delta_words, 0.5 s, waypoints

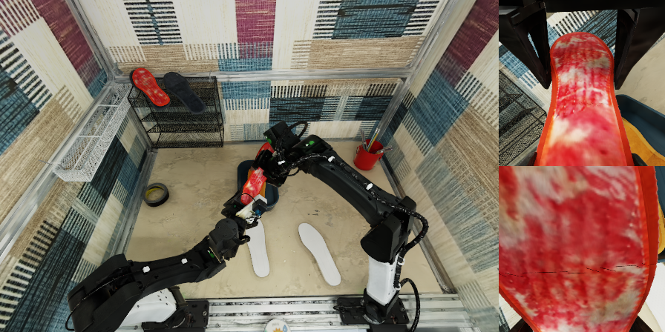R 24 614 461, -46 83 32, 76 56 -34, 63. L -19 638 389, 31 5 95, 75 59 -28, 58. Camera 866, -2 78 63, 100 2 0

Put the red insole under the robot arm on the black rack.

R right 2 up 4 near 2 tipaway 0 open 29 L right 2 up 4 tipaway 1 cw 1 tipright 1 close 40
